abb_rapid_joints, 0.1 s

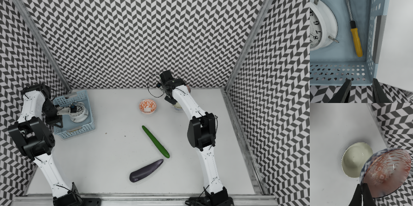R joints 21 135 133 -63 24 -37, 540 -178 149, 49 -26 -83, 63 -54 55, 4. L joints 23 123 116 -84 0 91, 376 465 126, -3 -1 -100, -93 -37 3, 31. Camera -110 -52 895, 63 0 -78, -1 -100 -1
T_ROB_R: MoveAbsJ [20.7,134.8,132.6,-62.7,24.5,-36.6], vmax, fine, tool0;
T_ROB_R: g_MoveTo 3.6;
T_ROB_L: MoveAbsJ [23.5,123.0,115.9,-83.9,0.1,91.3], vmax, fine, tool0;
T_ROB_L: g_MoveTo 31.2;

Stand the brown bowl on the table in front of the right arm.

T_ROB_R: MoveAbsJ [20.5,119.5,111.3,-53.9,22.8,-35.1], vmax, fine, tool0;
T_ROB_R: g_MoveTo 0.0;
T_ROB_L: g_MoveTo 32.2;
